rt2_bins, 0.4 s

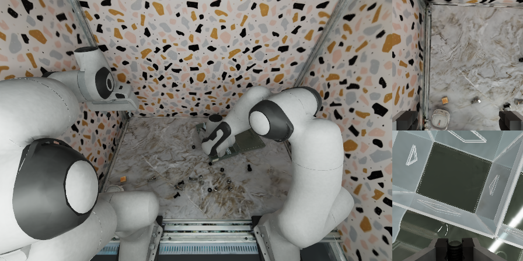R 447 -37 29, 0 0 -100, -78 -63 -1, 13. L 389 406 383, 0 0 -100, 3 -100 0, 78. Camera -131 68 894, 65 -1 -76, 0 -100 1

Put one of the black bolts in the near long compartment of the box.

0 128 128 128 128 128 128 255 128 128 128 128 128 128 0
